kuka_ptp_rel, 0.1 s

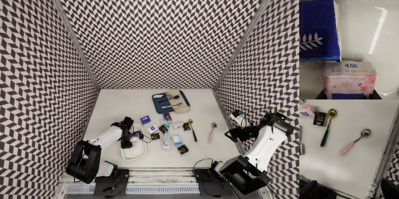R joints -50 68 74 -87 -27 -68, 184 -401 229, 43 17 -89, 36 -93 -1, 89. L joints -20 79 40 -49 4 58, 189 221 29, 1 -8 -100, -98 -20 1, 42. Camera -113 69 885, 63 0 -77, 0 -100 -1

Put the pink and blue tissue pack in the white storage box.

R: PTP_REL {A1 0.21, A2 0.01, A3 0.01, A4 0.07, A5 0.24, A6 0.14}
L: PTP_REL {A1 -0.01, A2 0.09, A3 -0.06, A4 0.15, A5 0.00, A6 -0.01}
L: GRIP(31.2)
